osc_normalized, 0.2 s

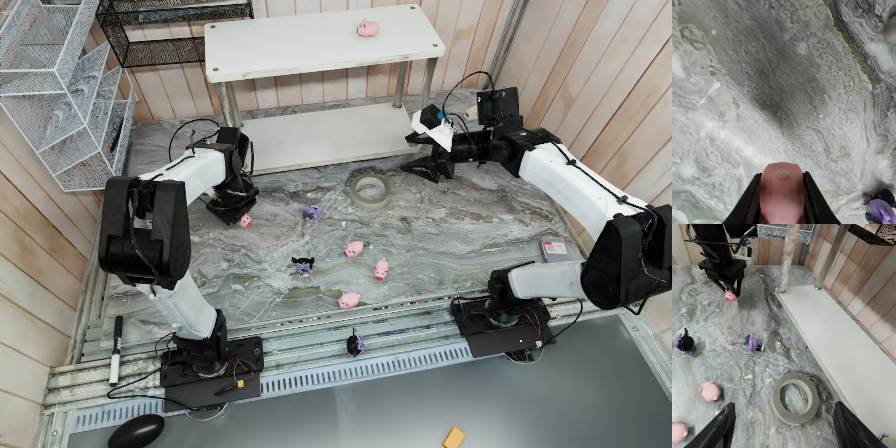R 281 -145 237, 44 79 -42, 90 -39 20, 68. L 308 230 70, 21 2 -98, 67 -73 13, 26. Camera -285 108 831, 57 -10 -81, -17 -99 0

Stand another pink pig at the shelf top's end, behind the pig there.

[-0.165, 0.000, -0.302, 0.014, -0.065, 0.174, -0.47, -0.002, -0.015, -0.154, 0.042, 0.124, -0.027, 0.67]
